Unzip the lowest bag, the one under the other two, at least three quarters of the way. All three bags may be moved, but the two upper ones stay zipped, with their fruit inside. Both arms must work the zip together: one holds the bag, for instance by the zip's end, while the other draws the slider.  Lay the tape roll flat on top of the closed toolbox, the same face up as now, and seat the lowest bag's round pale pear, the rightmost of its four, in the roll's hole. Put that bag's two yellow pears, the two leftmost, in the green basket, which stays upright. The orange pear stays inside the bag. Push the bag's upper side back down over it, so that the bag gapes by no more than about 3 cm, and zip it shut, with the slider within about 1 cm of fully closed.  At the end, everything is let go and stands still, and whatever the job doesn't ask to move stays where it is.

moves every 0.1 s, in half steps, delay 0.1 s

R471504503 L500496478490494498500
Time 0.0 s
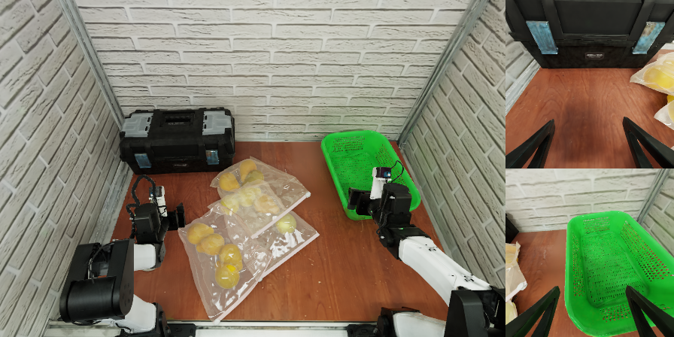C551 R593683378503548587600503496091 L432702376498543590600497504092

R440506505 L500494457482488497500
R421508508 L497488440476484496500
R421506512 L494492424469476494500
R430496518506510501500 L493510405459472492500
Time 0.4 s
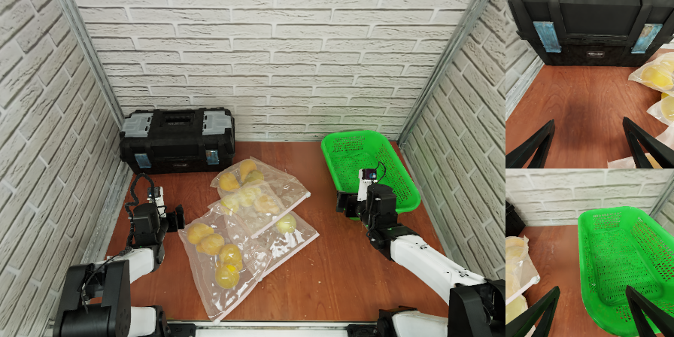C551 R582686378499551586600501500091 L433699371495547588600497508092

R451482522510512502500 L491518417461476493500
R463472524508504501495 L489520417461474493471
R471470523504494501495 L488522412459472492471
R476472522502490500500 L490516423465474494485
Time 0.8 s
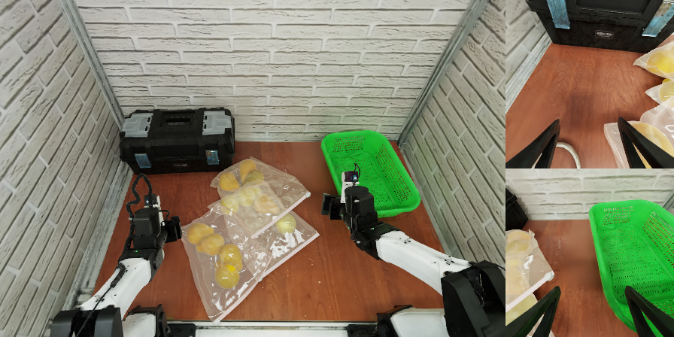C551 R573689378500553585600500501088 L433700359489562578598495518071

R467486514494480497492 L488516419467474494464
R458500509489474494492 L487520414466472496464
R458502509487472494500 L489518415468474496482
R454506508483464493493 L490508441478480498500
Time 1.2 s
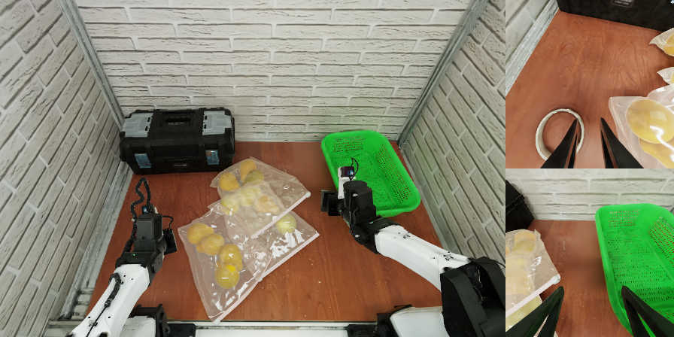C551 R570688380495555583600499507079 L433704347484575565596496528028

R450508505481458492493 L490498468488486500500
R451510503479454490490 L490492488496490501500
R455512502477452490493 L492486499502492502500
R457514500477452490489 L493482503504494503500
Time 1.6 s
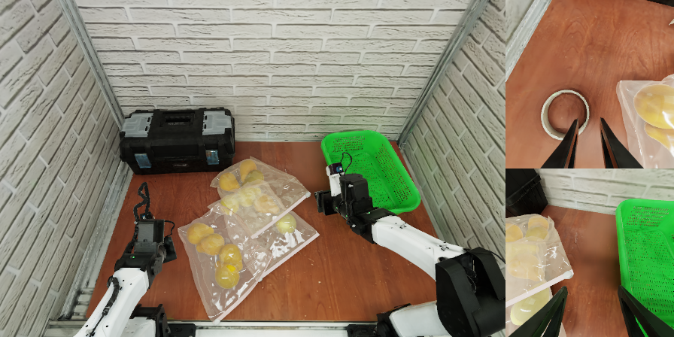C551 R563690381482563576597496526068 L432706341482580557594497534028

R460514499475450489493 L493482505504494503500
R460514495477452490489 L493482505504496503500
R465512492479456492493 L495488503
R469512490481462492500 L498496500
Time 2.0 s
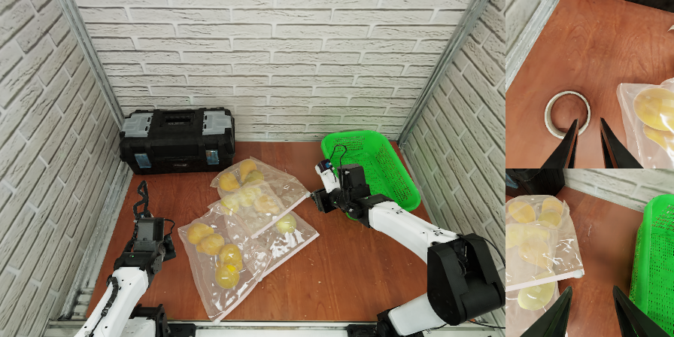C551 R558692383471572563589495546054 L432704342480579557593498536028

R473510491483464495493
R475508493483466495493
R475508493483468495500
R479506494487474496500
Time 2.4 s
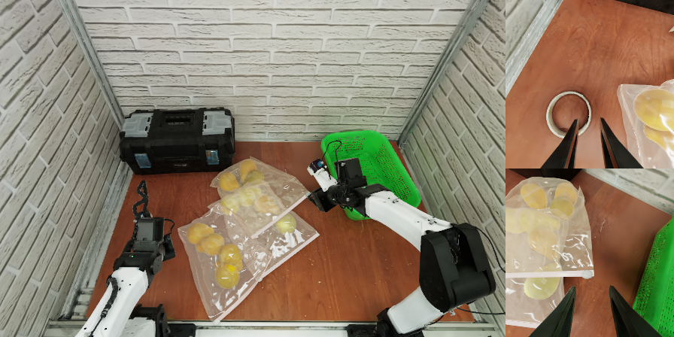C551 R555694383465578552580497559046 L431704341479579557593498536028

R483504491490480498500
R490502490492488501500
R491498494496492501500
R492494499498494502500
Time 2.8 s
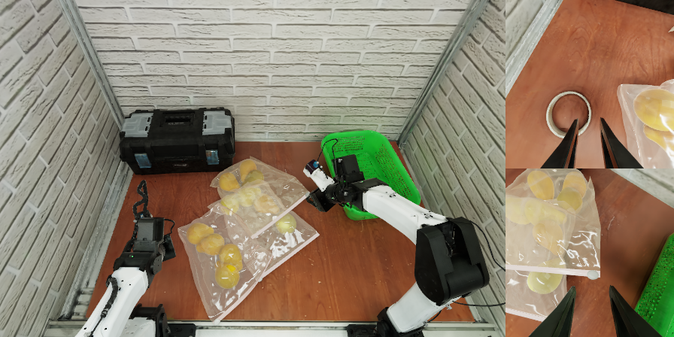C551 R553695382463581546575498566046 L431704341479579557593498536028

R491494503497494504500
R493494503
R496498501
hold
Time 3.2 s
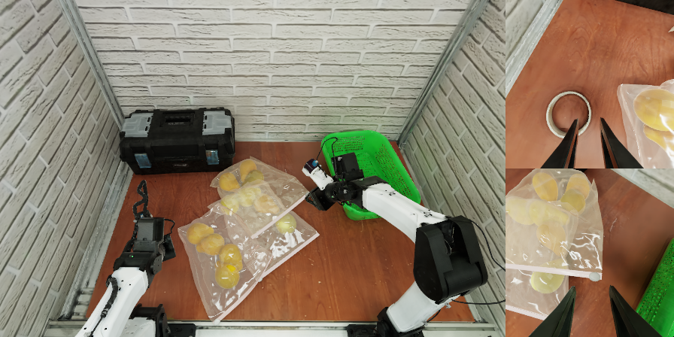C551 R552694382461581544574499567046 L431704342479579557593498536028

hold
hold
hold
hold
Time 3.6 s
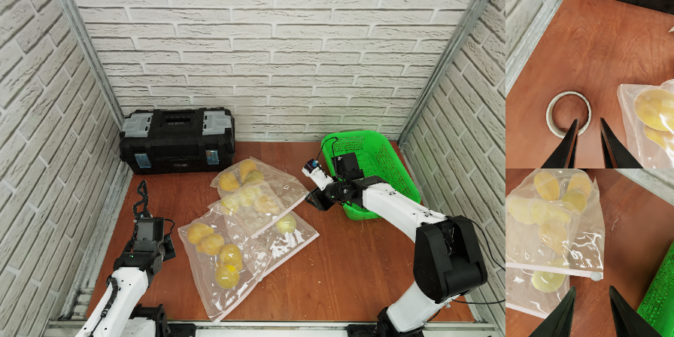C551 R552695381460581543573500568046 L431704342479579557593498536028

R501512506500514498500 L499512506513500504500
R502524513500524498500 L498526510525500509500
R501532518502524498500 L496536513534500512500
R497538518500518498500 L491534517538498515500
R498534510500512498500 L491510525534498512500
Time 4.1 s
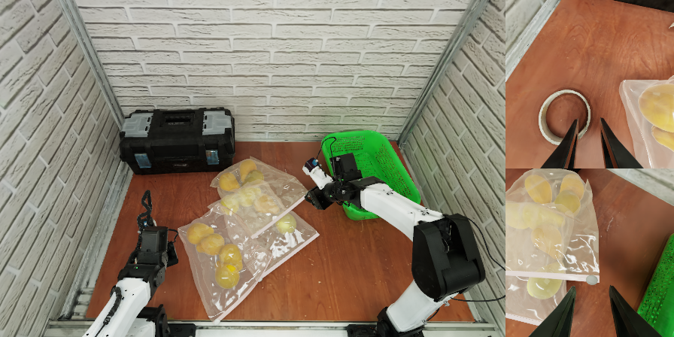C551 R552696384463581546578500563046 L432710340478574563594499534028

R496530509500510498500 L490496531531496510500
R497524508502508498500 L490492531525496507500
R495524507502506498500 L492502523517498505500
R495522503 L494510511509498504500
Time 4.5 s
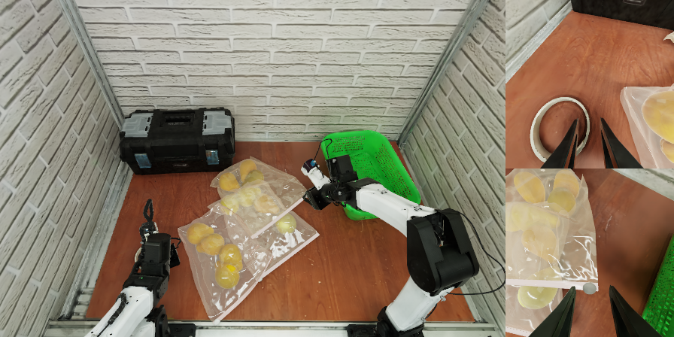C551 R552699386464581547580500561046 L431712343475565572594497535028

R498518500500504498460 L495510507508500503500
R498514498500504498460 L495510507508500503500
R501514496500504498476 L495514505506500503500
R501514496500504498484 L495514505506500503500
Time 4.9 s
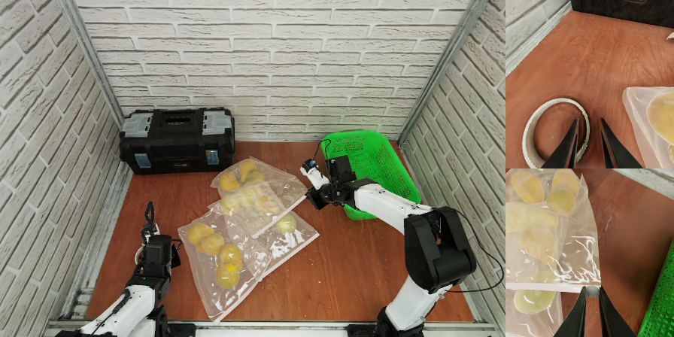C551 R551700386464581547580500560017 L431714344475563573594497535028

R501514496500504498484 L495510503506500503472
R501512496500504498484 L496504501504500503472
R503510494 L496498501506500503490
R503508494 L496502499502500502495
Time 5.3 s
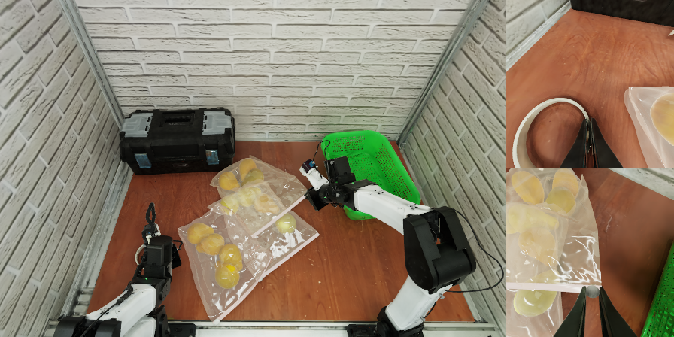C551 R551701386464580548580500560017 L431716345474563574594497535005

R505508497 L496502499502500502495
R507506497 L496504497502500502495
R507506497 L496504497
R507506497 L496504497
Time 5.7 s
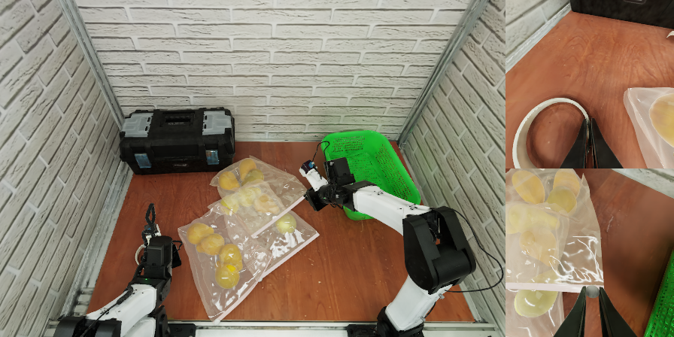C551 R550701386464580548580500560017 L431716345474562574594497535005

R507504497
R507504497
R507504497
R507504497
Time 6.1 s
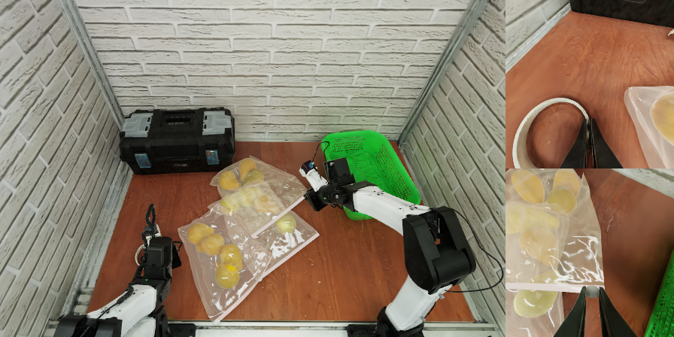C551 R550701386464580548580500560017 L431716345474562574594498534005

R507504497
R506502499
R506502499
R506502499
R504502499
R504502499
R504502499
R504502499
hold
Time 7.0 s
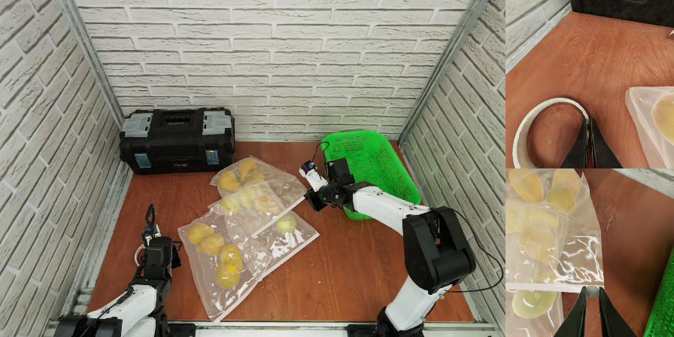C551 R551702386465580549580499559017 L431716345474562574594498535005

hold
hold
hold
hold
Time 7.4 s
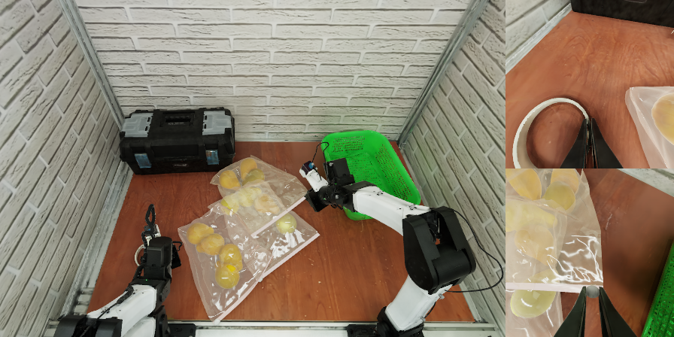C551 R551702386466581548581499559016 L431716345474562574594498535005

hold
R505466493 L498468502
R515434484 L497434506
R524402478 L494402521
R528374481503496507490 L494390533
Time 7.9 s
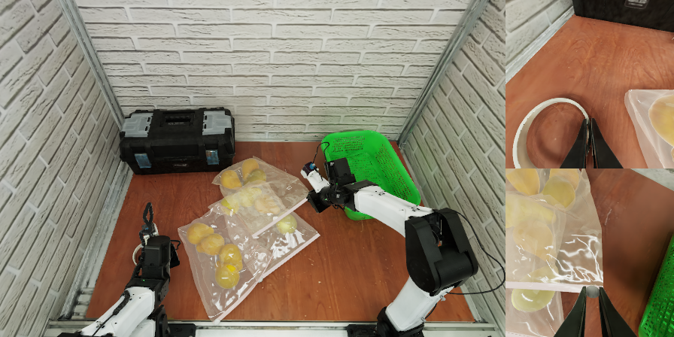C551 R554701383469583546581498558016 L430710345473560575593497536005

R540368483508504510490 L490410543490504500495
R550368483514508515490 L493428552486506499495
R552388483516512515490 L493442560486508499495
R547404488516514515490 L496442566492508499495
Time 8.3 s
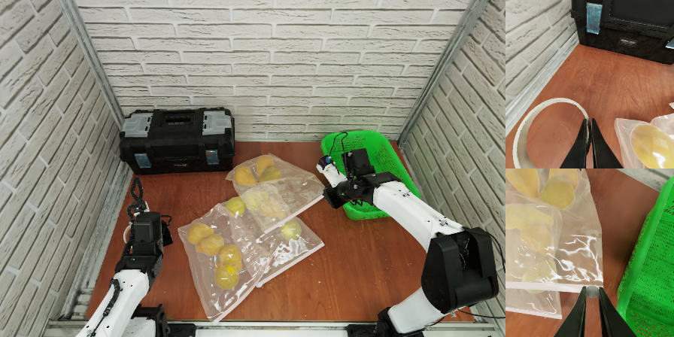C551 R566688378476586545585497552016 L427694354470560575592498538005

R533418496516512515490 L496440564496508497495
R517430507516516515490 L498432569501508496495
R505434519518522515490 L497430571503508496495
R497434528521526516490 L496434568500508498495
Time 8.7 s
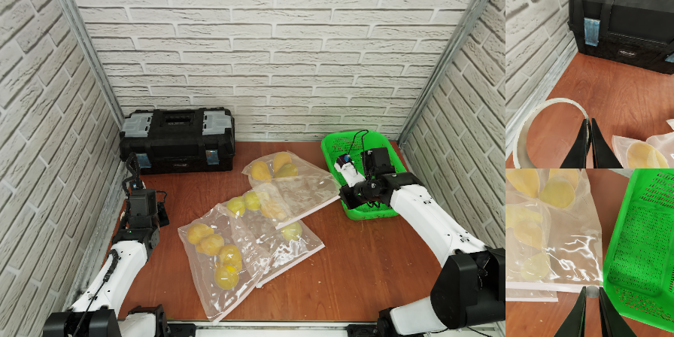C551 R575684374482587546590496543016 L424686365470562573592499538005

R487436540523530516490 L496436568500508498495
R475438550525532517490 L496436568500508498495
R463440556528532515490 L496436566501508496495
R455448571527532517490 L496436568501508496495
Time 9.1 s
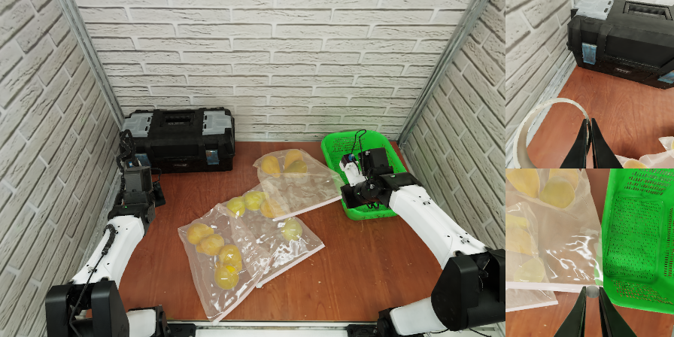C551 R577684374492588547596494528016 L421678376471561573593499538005

R452460583527532517490 L496436568499506496495
R451468589527532517490 L496440566498506498495
R444476596527526517490 L496446568498506498495
R438480605529520520490 L493452570498506498495
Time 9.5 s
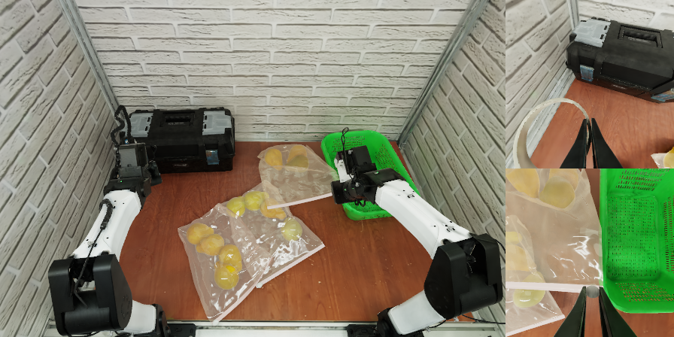C551 R573687378501588548599491515016 L419668387471561574593499538005

R436478608531516520490 L494458568496506497495
R433482610531512520490 L496466568500510498495
R429482611529512520490 L497472571502512498495
R424484616529510521490 L497476573504514499495
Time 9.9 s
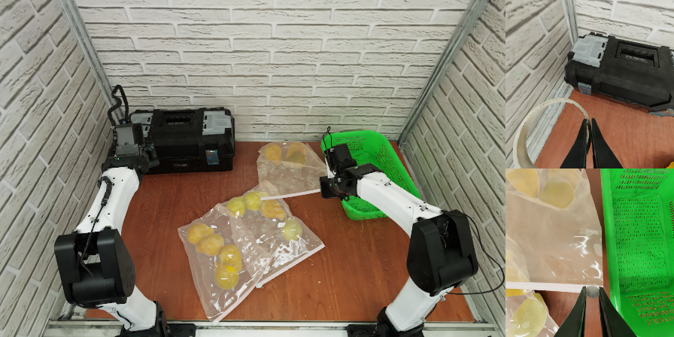C551 R568693387506587549599490507016 L416663399471561574593499537005

R436476594527508521490 L502482555504512499495
R453468567525504519490 L501484561508512499495
R465458545523502518490 L501484573510514500495
R468456541521500516490 L496480591514514501495
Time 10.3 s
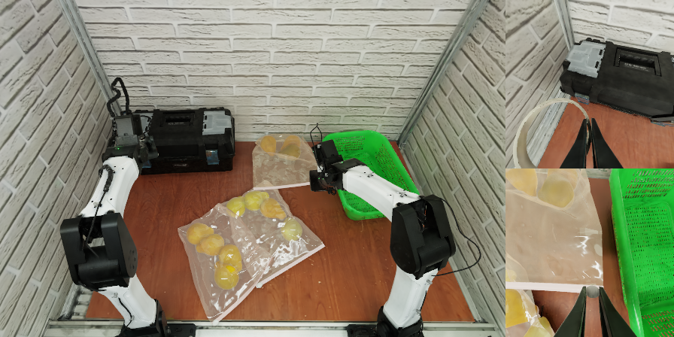C551 R564696395507586551600490503016 L414663407473561575594500534005

R468456541521500518490 L494480601518516501495
R466456541521498518490 L494480601518516501495
R467458539521498518490 L496476601520516502495
R470466531518498515490 L497476603520518502495
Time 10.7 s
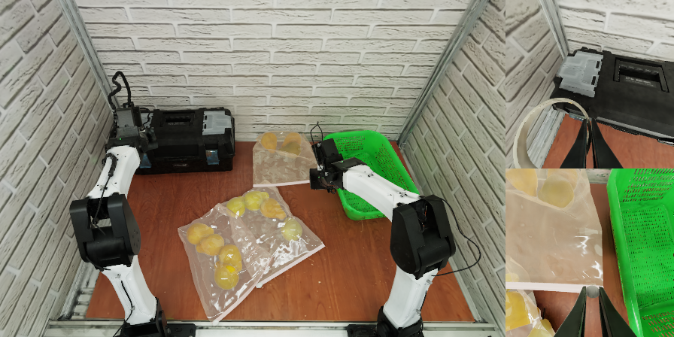C551 R563694397506584553600492501016 L411665420475558578595499531005

R478476522512498510490 L498476601520518504495
R488486512507498507490 L499478597520518504495
R495492507 L501478571516514501495
L503480562514514501495
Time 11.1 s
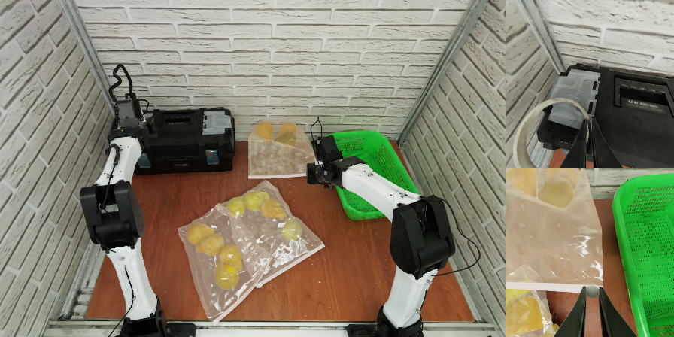C551 R559691400501581558600498502016 L409666434478553582597500526005

L504476554514512501495
R504500499 L504476554514512501495
R504500499 L506484548512512500495
R504500499 L507488542510510500495
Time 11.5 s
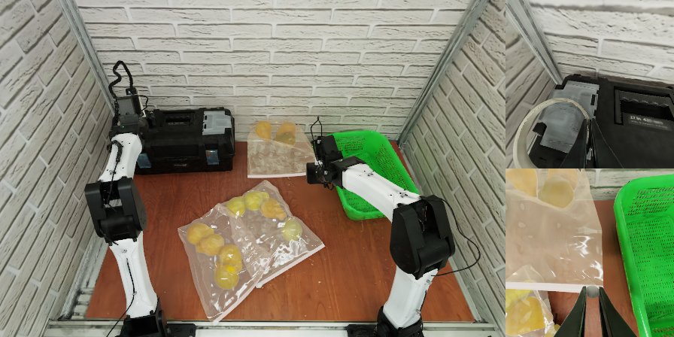C551 R559691401500581559600498502016 L408665441480550584597499524005

R504500499 L506488536508510499495
R504500499 L506486532508510499495
R504500499 L507486530508510499495
L507490528506510499495
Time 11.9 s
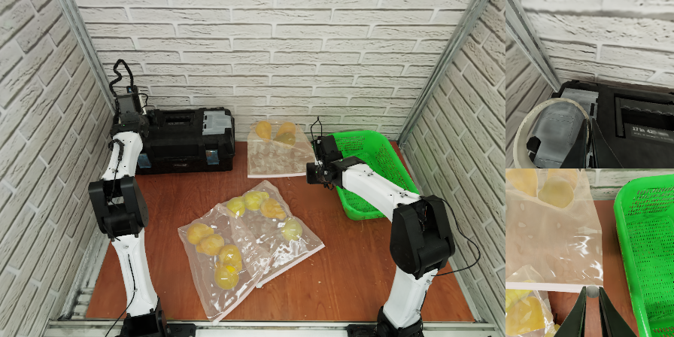C551 R559691401500581559600498502016 L407665445481547586598499522005

L507494528506508499495
L508496522504508499495
L510496514502508498495
L510494510502508498495
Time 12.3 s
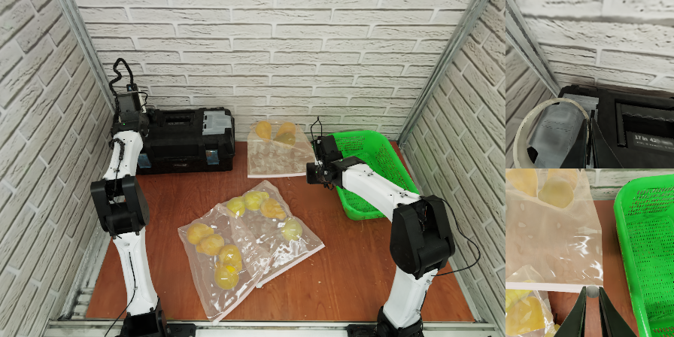C551 R559691401500581559600498502016 L407665448481546587598499521005

L510492510502508498495
L510492510502508498495
L510492510502506498495
L509494506
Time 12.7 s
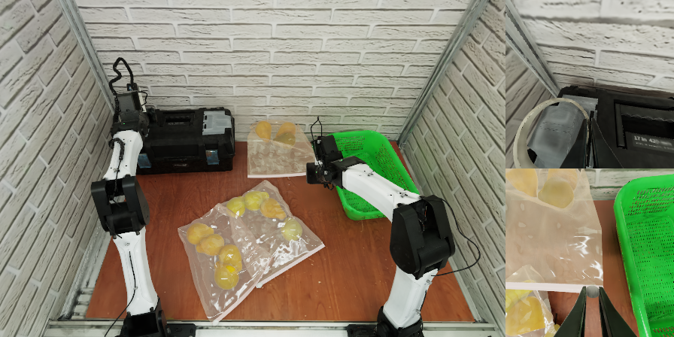C551 R559691401500581559600498502016 L407665448482545587598499520005

L506500503
L506504503
L504502503
hold
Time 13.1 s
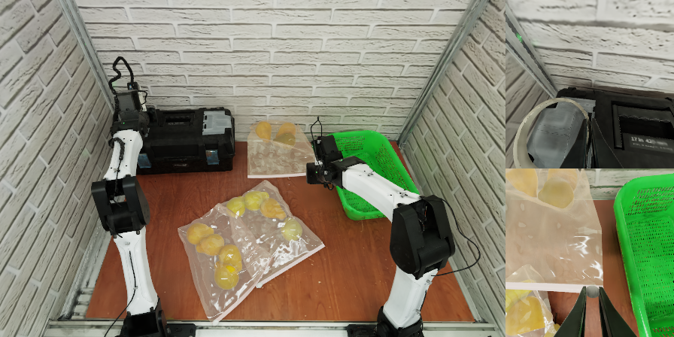C551 R559691401500581558600498502016 L408664449484545588598498519005

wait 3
R499518506 L500510502498500500495
R500534512 L501524504496500499496
R499548514 L501536506492500499495
R500564512 L499546508490500498495
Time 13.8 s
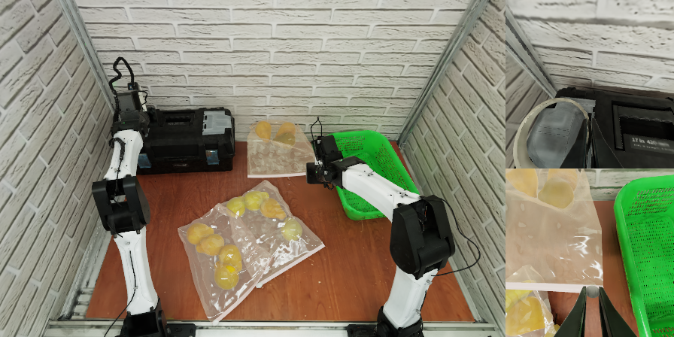C551 R559691401500580559600498502016 L408666449484546587598498518005

R503576507 L499536504492500499521
R504578503 L500520500494500499521
R501558504498500500521 L500498498500500500516
R501540506500500500521 L502474498506500501500
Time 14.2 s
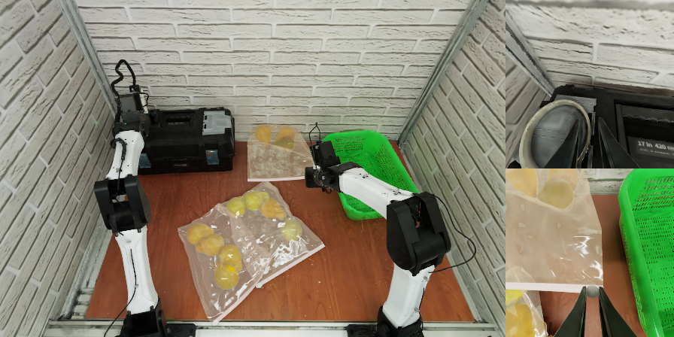C551 R559698402500581559600498502017 L407669450485548586598498518024

R501506496500500500518 L502450500512500502500
R502490480 L502430500516500503500
R503486472494500497500 L502430500516500503500
R505480472494500497500 L502438498514500503500
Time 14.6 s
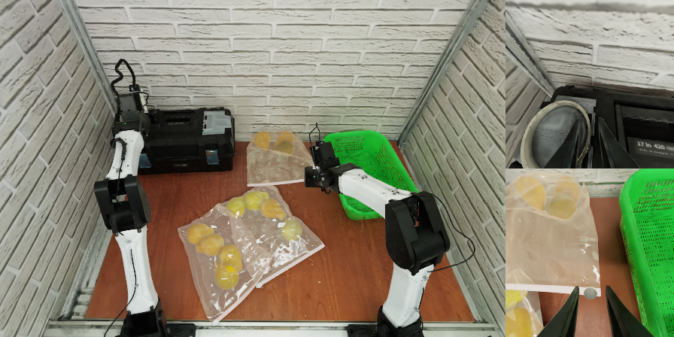C551 R559698402500580560600499502036 L407667450484547587598498518024

R506478477 L503452496510500502500
R504484478 L503458496510500502500
R504488480 L501458496510500502500
R502486480 L503458496510500502500
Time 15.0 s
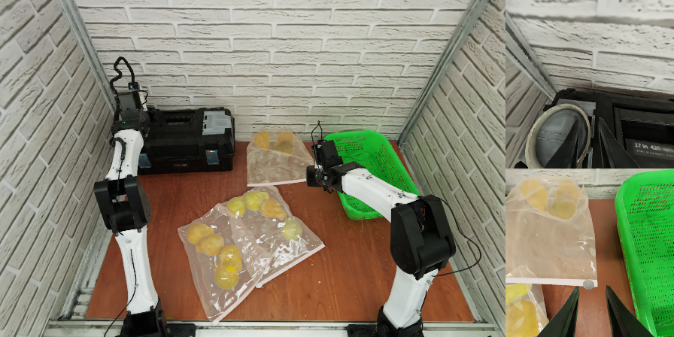C551 R559694400500580560600499502036 L407666451484545588598498518024

R501482482 L503458496508500501500
R499482486 L501462494508500501500
R498486489 L501466494506500501500
R497492491 L501474496
